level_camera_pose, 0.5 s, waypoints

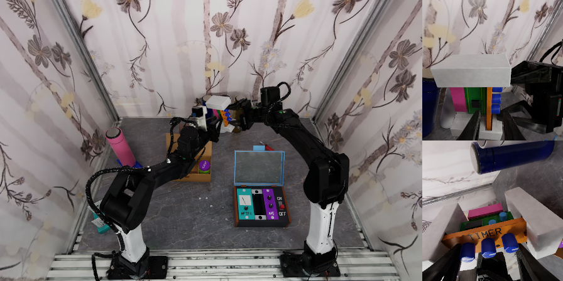R 87 610 625, -83 41 39, 27 90 -35, 66. L 33 603 589, 56 -7 82, 76 -35 -55, 28. Camera 882, 1 78 62, 100 -1 0
R522653406417541539527590465066 L508651397556493582576465445028

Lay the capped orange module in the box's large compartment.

R522652406417540539527590466055 L509655398559488580573465441026
